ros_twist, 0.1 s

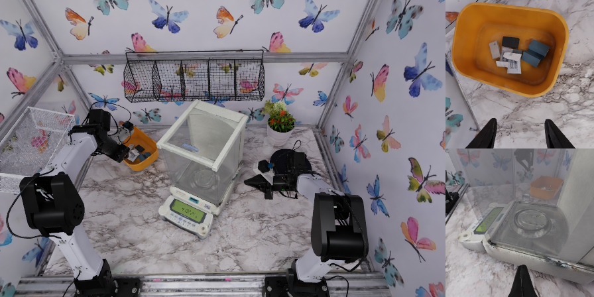R 312 -161 158, 19 94 -29, 98 -19 0, 0. L 456 336 158, 42 2 -91, -46 -86 -23, 53. Camera -122 -69 885, 63 0 -77, -1 -100 0

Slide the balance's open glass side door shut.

right_twist: {linear: {x: -0.001, y: 0.001, z: 0.003}, angular: {x: 0.00, y: 0.00, z: 0.00}}
right_gripper: {position: 0.000}
left_twist: {linear: {x: 0.000, y: 0.000, z: 0.000}, angular: {x: 0.00, y: 0.00, z: 0.00}}
left_gripper: {position: 0.054}
